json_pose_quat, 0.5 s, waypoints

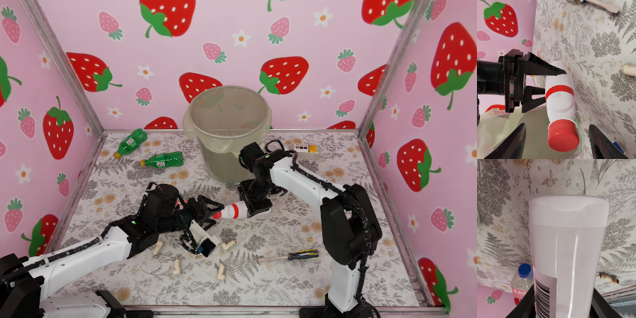R 300 -65 105, -1 32 -95, -91 -39 -13, 50. L 248 29 160, 38 -79 -49, -26 41 -87, 66. Camera -146 -43 875, 64 0 -76, -1 -100 -1
{"right": {"position": [0.300, -0.065, 0.105], "rotation": [0.136, -0.829, 0.535, 0.092], "gripper": 0.050}, "left": {"position": [0.248, 0.029, 0.160], "rotation": [0.102, -0.216, 0.834, -0.497], "gripper": 0.066}}

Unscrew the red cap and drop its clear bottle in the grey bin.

{"right": {"position": [0.301, -0.064, 0.107], "rotation": [0.138, -0.829, 0.535, 0.091], "gripper": 0.038}, "left": {"position": [0.253, 0.029, 0.159], "rotation": [0.112, -0.223, 0.832, -0.495]}}
